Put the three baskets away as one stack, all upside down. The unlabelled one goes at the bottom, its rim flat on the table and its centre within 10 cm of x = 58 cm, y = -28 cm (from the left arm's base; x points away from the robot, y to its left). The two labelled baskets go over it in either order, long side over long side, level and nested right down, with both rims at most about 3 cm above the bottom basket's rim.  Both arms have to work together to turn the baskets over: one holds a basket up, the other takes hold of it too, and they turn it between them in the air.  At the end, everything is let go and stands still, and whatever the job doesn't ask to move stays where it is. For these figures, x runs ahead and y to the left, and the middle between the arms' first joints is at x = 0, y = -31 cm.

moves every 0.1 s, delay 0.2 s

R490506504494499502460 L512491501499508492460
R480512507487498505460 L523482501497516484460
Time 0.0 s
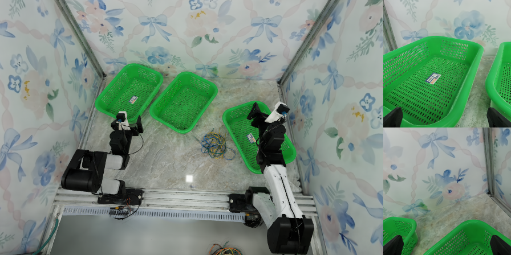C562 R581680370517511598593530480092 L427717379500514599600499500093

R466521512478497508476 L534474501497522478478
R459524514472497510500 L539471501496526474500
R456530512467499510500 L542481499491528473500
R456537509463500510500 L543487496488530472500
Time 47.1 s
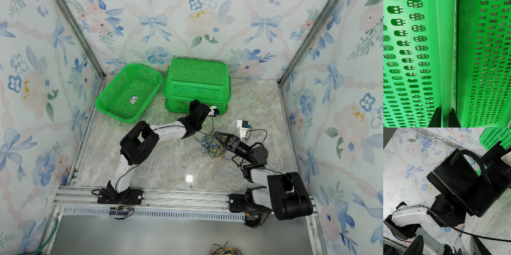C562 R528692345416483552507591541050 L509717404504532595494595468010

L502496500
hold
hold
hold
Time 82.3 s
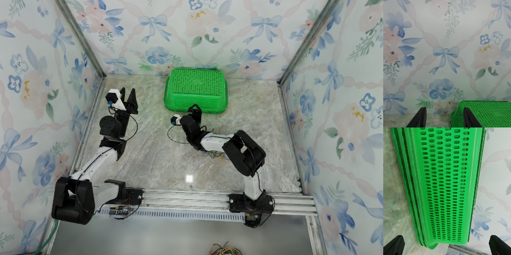C562 R508725391507535593502406535090 L437668383515477596598490483042

hold
hold
hold
hold
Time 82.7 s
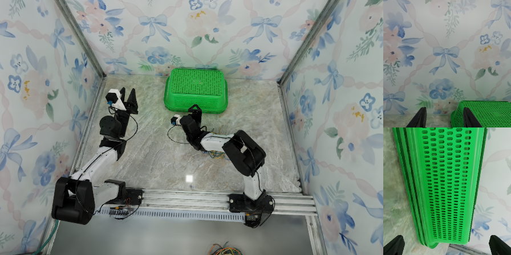C562 R508725391507535593502406535090 L437668383515477596598490483042

hold
hold
hold
hold
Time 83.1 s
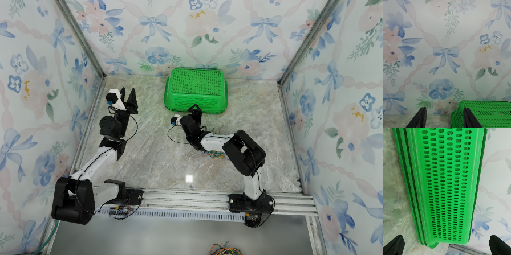C562 R508725391507535593502406535090 L437668383515477596598490483042

hold
hold
hold
hold
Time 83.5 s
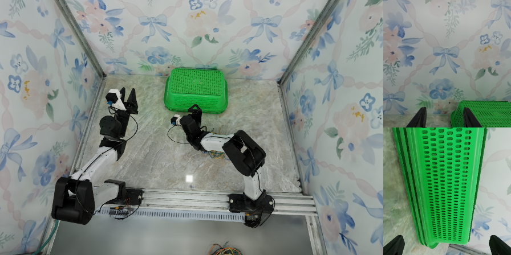C562 R508725391507535593502406535090 L437668383515477596598490483042

done
